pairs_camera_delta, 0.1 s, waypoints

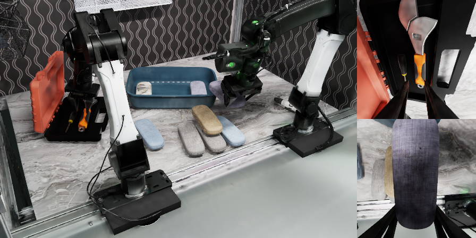R 179 -57 1049, -14 64 76, 91 -22 35, 60. L -328 -36 1145, -18 80 57, 98 17 9, 34. Camera 667, 1 -84 -55

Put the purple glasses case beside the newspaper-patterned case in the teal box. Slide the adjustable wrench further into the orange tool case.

R: position x=+0 y=+0 z=+0 rotation rx=-0.1 ry=-0.2 rz=+0.0 grip=-41 | L: position x=-2 y=-59 z=-13 rotation rx=+8.0 ry=-2.7 rz=+6.8 grip=+1
